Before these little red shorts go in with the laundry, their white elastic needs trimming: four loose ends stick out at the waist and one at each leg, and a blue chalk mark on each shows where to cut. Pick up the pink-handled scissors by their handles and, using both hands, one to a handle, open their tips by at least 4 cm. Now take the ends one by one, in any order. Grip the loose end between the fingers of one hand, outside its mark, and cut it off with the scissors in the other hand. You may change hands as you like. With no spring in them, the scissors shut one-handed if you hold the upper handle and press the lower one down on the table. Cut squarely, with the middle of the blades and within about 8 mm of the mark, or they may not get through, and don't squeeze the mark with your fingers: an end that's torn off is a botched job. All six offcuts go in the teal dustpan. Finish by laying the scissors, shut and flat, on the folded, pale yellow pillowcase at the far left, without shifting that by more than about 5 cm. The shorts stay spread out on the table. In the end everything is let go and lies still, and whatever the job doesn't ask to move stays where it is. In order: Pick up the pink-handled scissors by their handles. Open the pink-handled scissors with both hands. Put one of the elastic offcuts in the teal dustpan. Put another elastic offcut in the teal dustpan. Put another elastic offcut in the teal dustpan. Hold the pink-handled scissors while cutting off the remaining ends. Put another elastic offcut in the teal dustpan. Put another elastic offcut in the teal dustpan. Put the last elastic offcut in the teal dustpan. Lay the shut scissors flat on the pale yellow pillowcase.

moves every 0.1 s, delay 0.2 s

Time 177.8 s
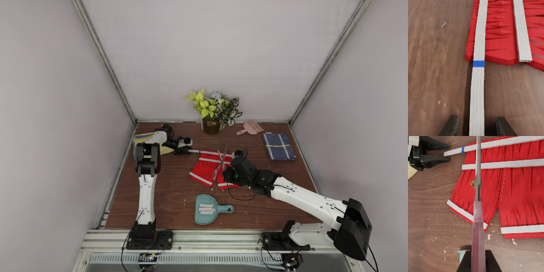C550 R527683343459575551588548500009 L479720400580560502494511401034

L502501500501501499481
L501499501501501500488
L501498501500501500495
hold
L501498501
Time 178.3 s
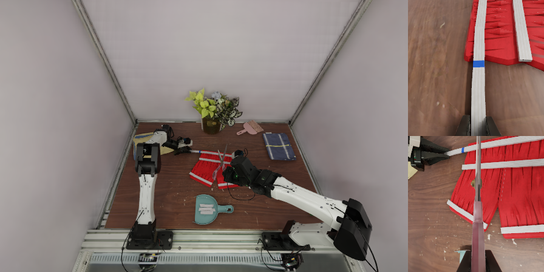C550 R527683343459575551588548500009 L480721399581559501493512401012

hold
L500496500500500502500
L500494500501500505500
L499488502502501510500
L498483503504502515500
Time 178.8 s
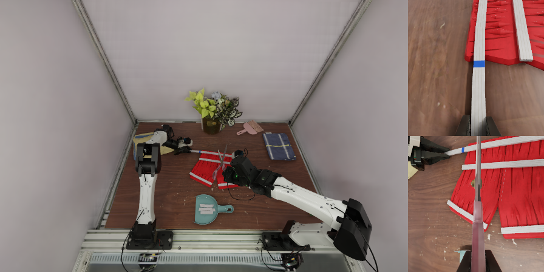C550 R527683343459575551588548500009 L480721400581559501492512401012

R486497504499505502492 L498479504505502518500
R472494508499510504492 L497477504505502519500
R460491513498514505492 L495476504505501519500
R454489515498517507492 L493476504505500519500
R456489517499519508492 L493475504506500518500
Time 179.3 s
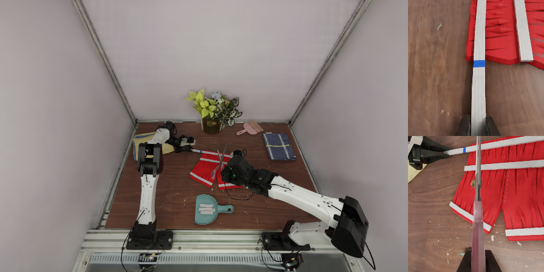C550 R520683344461575553587549494009 L482718401572569499487513402012

R461491517499520507492 L492475504506500518500
R463503517499518506492 L493475504506500519500
R464513517498516504492 L493474504506499519500
R470518515498513503492 L493475504506499518500
R472525514499509502492 L493475504506499518500
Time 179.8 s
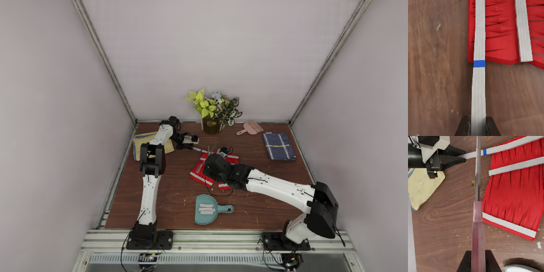C550 R503681349465573558580556478009 L483713401560580500481514403012

R474528514501506502492 L493475504506499518500
R472530515502505502492 L493475504506498517500
R469532515502503503492 L494475504506498519500
R468530515503503503492 L495476504506498520500
R473523519503502504492 L494481504505498516500
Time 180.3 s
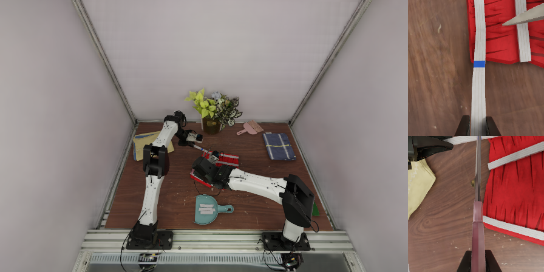C550 R495694352470576558579554471009 L485707402545589503475516405012

R479516522503502504492 L492493502502497511500
R487511525502501503492 L488503500499496507500
R492507527502501502492 L487504502499495505500
R495506524 L488502503500495504500
R496507522 L488501504500496504500
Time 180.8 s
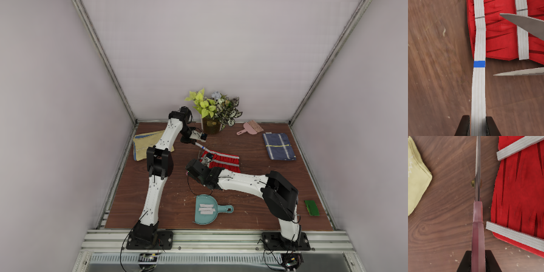C550 R489701358469574560578556471009 L487702402536593506470517406012

R495508518 L490500504500496503500
R494509516 L492500503501497502500
R495509515 L495499503
R495509514502500500492 L497498503
R495509515504501499492 L497494503
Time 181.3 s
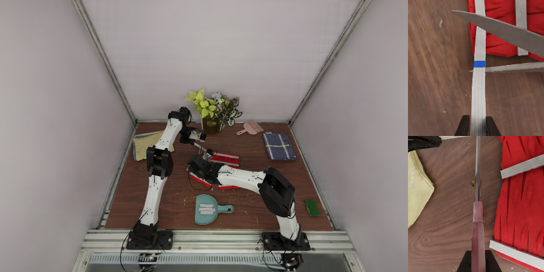C550 R489702363468574560577557471009 L485704402534594505473515405012

R496508515504502499492 L498493503
R495509513506504498492 L498493502
R495509511508505497492 L499493502
R496508510507505497492 L499493502
R498506510506505497492 L500494501
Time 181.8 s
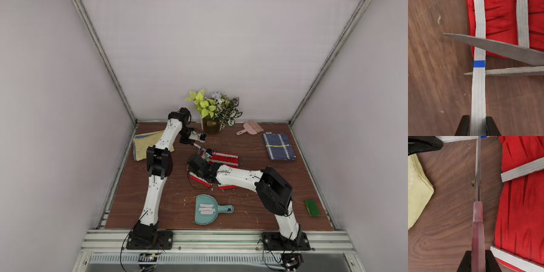C550 R488704365469572562577558471009 L484704402533594506474515405012

R499504509504504498492 L500495500
R500504509503503498492 L500496500
R500504508503503498492 L501498500
R499504508503503498492
R499504506502502499492 L502500500
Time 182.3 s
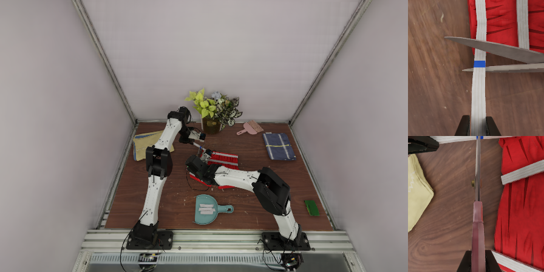C550 R487705366471570565577557472009 L483703403532594508474517405012

R500502504 L502501499
L502501499
L502500499
L502501499
L502501499
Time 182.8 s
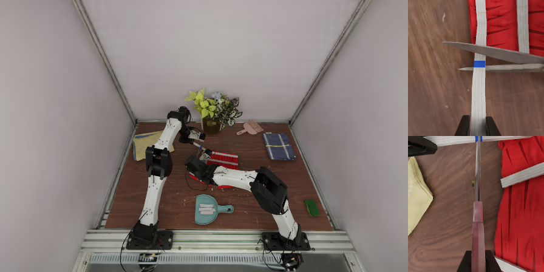C550 R487706367473569567577557472009 L484702403533594508474517405012

L502501499
L502501499
L502501499
L502501499
L502500499
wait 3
R498501501502501500492
R497503501503502499492
R496504502505504499492
R496504503505504498492
R497504503506505498492
R497504502506505498492
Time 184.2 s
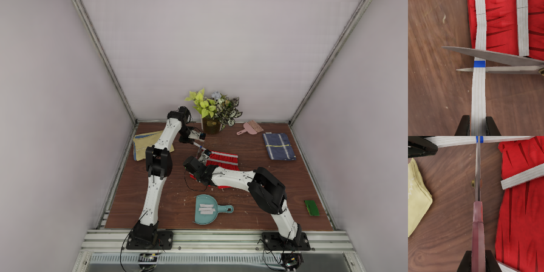C550 R486707368476567570577557472009 L484702403533594508474517405012

R498504502507506498492
R498504502507506498492
R499504502507506498492
R499504503507506498492
R499504503507506498492
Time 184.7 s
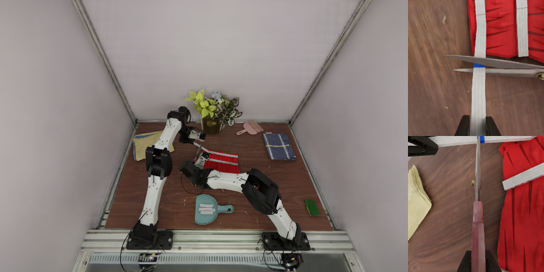C550 R484709368482562576578557472009 L484702403533594508474517405012

R500504503508506498492 L499502500
R500504503508506498492 L499502500
R500505502507506497492 L499503500
R499504501504504498492 L499503500
R500504499502502499492 L500503500
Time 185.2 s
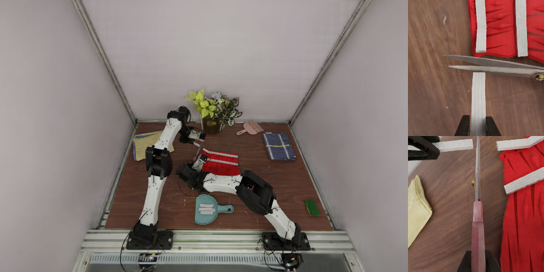C550 R483711370489555583577558472009 L484702403533594508474517405012

R502504498 L500503500
R502504498 L500502500
R502505497 L499502500
R502506496 L499502501
R501506496
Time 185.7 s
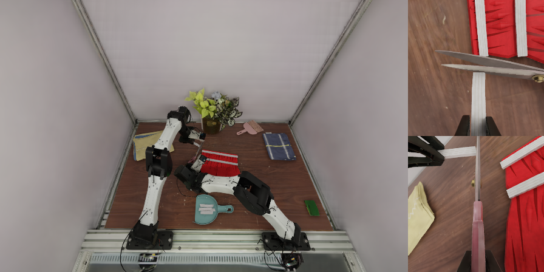C550 R483710371491552585576559472009 L484702403533594508474517405012

R501506497
R502506497
R502506497
R501505497
R501504497
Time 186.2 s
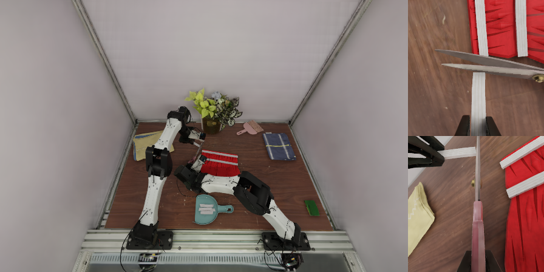C550 R483710370491552585576559472009 L484702403533594508474517405012

R501503498
R501503499
R501502499
hold
hold
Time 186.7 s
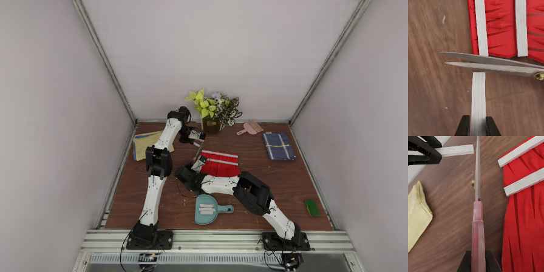C550 R483711370491552585576558472009 L484702403533594508474517405012

hold
hold
hold
hold
hold
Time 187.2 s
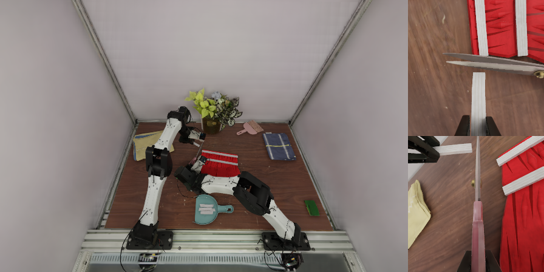C550 R483712370491553584577558472009 L484702403533594508474517405012

hold
hold
hold
hold
hold
hold
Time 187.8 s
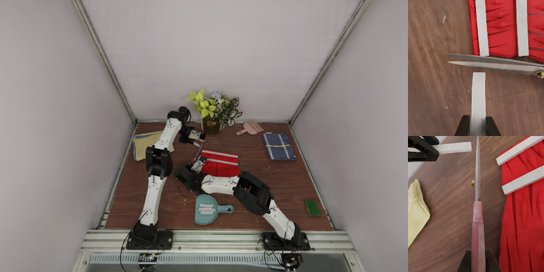C550 R483712369491553584577557472009 L484702403533594508474517405012

hold
R507486498499499502492 L495500498
R514474496497497504492 L491500496
R515469495497496504492 L489500496
R514452496497495508492 L486493496
R515444498498495510492 L485483498504499499500
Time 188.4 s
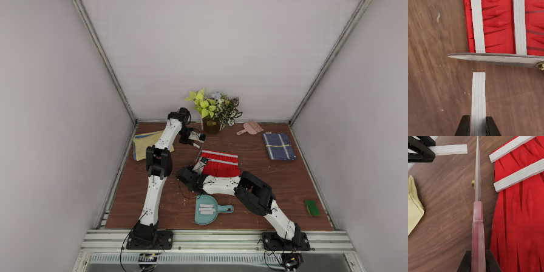C550 R487712367490557581579555471009 L483707401532595503473512405012

R514451498498496509492 L488480498505499499500
R516452496497495508492 L492478492505499498500
R518455493496494507492 L495480484505499497500
R517465493496494505492 L497481484504499497500
R520465491497493504492 L502480480505498495500
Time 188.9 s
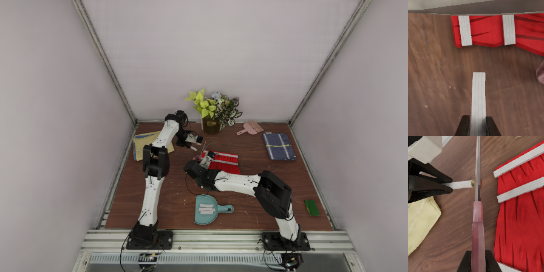C550 R493698365481560577576559473009 L479708397531595501474510404012

R522468488497491503492 L507481475505497494500
R522473486497490502492 L509484470503496493500
R523474485497489501492 L515482470503495492500
R523476484497488501492 L518482470504495491500
R526480481497487499492 L521485462502495491500
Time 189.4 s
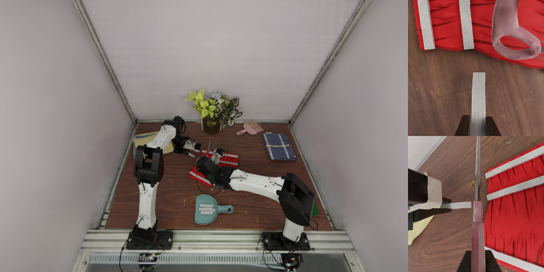C550 R503690360473565571578558476009 L477707385533595501476509403012

R518483486498490500492 L518485473502496492500
R518484485498489499492 L518484474502495491500
R521487482498487498492 L518486472502494491500
R529489478497485497492 L518489459500494491500
R521487483499488498492 L516487471501496492500
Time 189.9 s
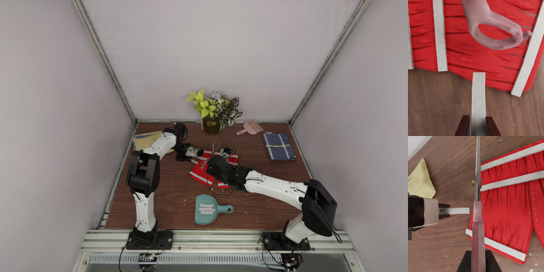C550 R513687353468571563583553483009 L482706371537593501481509402012

R519486484499487499492 L518486472501496491500
R520489481498486498492 L517488469501495491500
R529492477497484497492 L517491458499494491500
R521490482498488498492 L515489469500495492500
R509490489500491500492 L518488471500495491500
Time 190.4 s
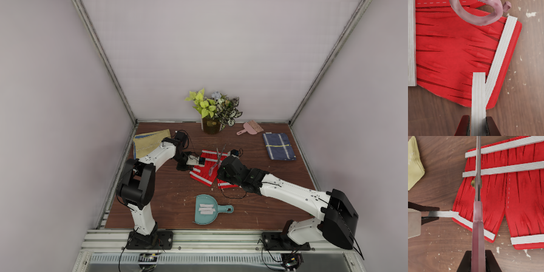C550 R524687346464576554588547493009 L486706356541591500485507401012

R498492495501494501492 L517491469500494491500
R497493498501496502492 L517493458498494491500
R497492500501498503492 L515491468499495492500
R497491501501499503492 L516490470500495491500
R497491502502499503492 L516492468499494491500
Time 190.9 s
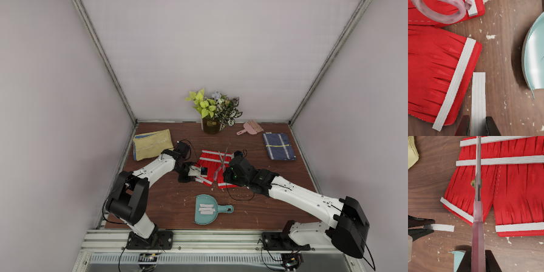C550 R527686343462578550590544499009 L491705342545589499488505401012

R498491502502500503492 L516494458497494491500
R498492502502500503492 L515492469498496491500
R498493503 L515492470499495491500
R498496503 L515494467498494491500
R498497502 L516496458497494491500
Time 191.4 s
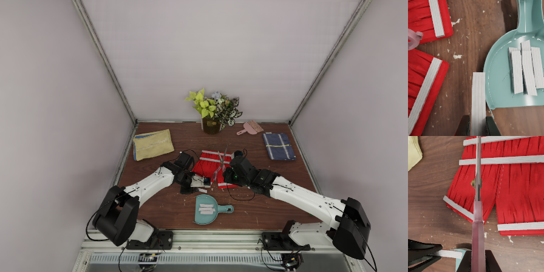C550 R527684343460577550589546500009 L495704330550587500492504400012

R498498502 L514494469498495492500
R498498501 L513496472498493492500
R499499501 L513500471498493492500
L511502470498493493500
L510507478499494494500
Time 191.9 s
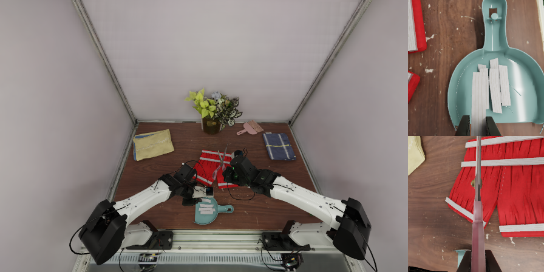C550 R527684343460576551588547500009 L499705315554584498495500400012

L508511490500493494500
L506515496501493495500
L505513500502495495500
L506509503503496495500
L506508505503497496500
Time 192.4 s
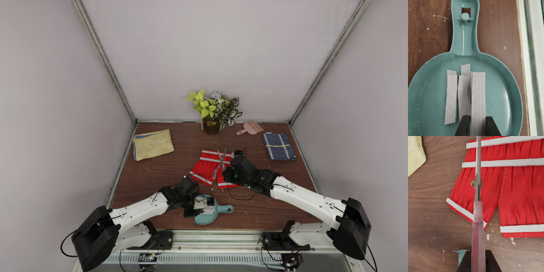C550 R527684343459576551588547500009 L501711306556583497498497400012

L504508504503498496500
L504508503503498497500
L503508502503498497500
L503507502502499497500
L502505502502499497500
